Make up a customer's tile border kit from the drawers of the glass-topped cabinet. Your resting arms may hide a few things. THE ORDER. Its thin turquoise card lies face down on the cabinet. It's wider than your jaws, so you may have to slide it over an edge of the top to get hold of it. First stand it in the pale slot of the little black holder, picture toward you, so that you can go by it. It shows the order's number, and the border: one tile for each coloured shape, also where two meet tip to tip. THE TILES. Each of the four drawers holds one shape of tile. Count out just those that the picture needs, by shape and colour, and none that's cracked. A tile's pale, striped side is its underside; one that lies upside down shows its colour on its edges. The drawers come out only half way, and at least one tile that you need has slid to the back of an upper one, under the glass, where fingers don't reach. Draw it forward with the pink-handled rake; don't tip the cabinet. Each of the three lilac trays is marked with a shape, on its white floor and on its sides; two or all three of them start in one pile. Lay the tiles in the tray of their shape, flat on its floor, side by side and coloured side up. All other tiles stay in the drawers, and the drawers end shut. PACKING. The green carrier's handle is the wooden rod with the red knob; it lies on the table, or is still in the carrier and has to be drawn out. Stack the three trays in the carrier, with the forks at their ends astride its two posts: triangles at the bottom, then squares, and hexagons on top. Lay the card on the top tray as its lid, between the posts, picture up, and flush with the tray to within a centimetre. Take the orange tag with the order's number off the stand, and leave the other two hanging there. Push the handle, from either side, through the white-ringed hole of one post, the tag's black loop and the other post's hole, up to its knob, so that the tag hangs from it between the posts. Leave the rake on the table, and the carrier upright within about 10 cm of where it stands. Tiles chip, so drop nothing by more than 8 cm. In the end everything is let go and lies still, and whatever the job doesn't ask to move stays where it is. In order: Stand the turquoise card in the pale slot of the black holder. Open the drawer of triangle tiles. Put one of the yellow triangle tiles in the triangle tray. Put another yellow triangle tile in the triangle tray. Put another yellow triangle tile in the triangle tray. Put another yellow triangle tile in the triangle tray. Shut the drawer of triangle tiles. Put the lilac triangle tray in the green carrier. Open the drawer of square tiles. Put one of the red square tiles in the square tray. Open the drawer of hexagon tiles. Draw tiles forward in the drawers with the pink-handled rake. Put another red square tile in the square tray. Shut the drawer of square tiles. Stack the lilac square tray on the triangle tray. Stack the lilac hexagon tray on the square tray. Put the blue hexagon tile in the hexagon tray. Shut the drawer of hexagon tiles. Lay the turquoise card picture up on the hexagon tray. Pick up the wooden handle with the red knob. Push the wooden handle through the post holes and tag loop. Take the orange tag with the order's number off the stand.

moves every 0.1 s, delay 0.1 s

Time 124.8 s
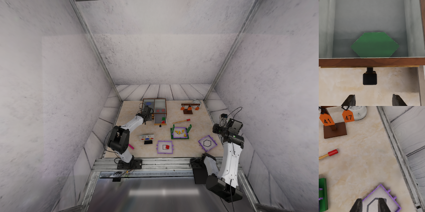C549 R614664336519570568597499474021 L470699382501582557600499500043

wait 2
L499505503
L498509506
L497516511
L498521515
L500519514
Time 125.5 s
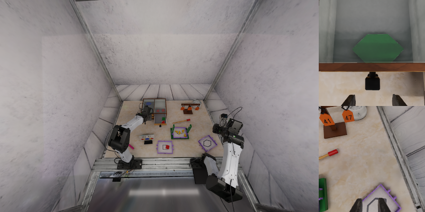C549 R614664336519570568597499474021 L468702384500583556600499501043

L502514512
L503505508
L503501506
L503500504
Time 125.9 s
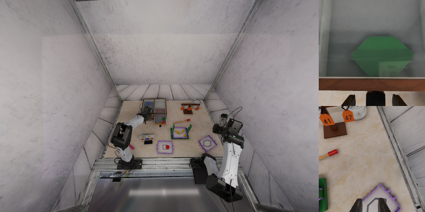C549 R614664336519570568597499474021 L468705386500583556600500501043

L502502503
L502502502
L502503502
L502503501500500500467
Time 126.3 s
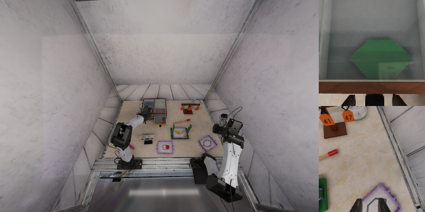C549 R614664336519570568597499474021 L468705387501582557600499500043

L501502501499500500467
L501501500500500500484
L501501500500500500491
L501501500500500500491
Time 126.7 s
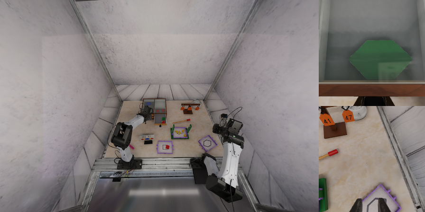C549 R614664336519570568597499474021 L468706387501582557600499500020

L501501500500500500491
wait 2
L501501493498500500490
L500501486496500500490
L499502473493500500490
L498502460490499500490
L497503447487499500490
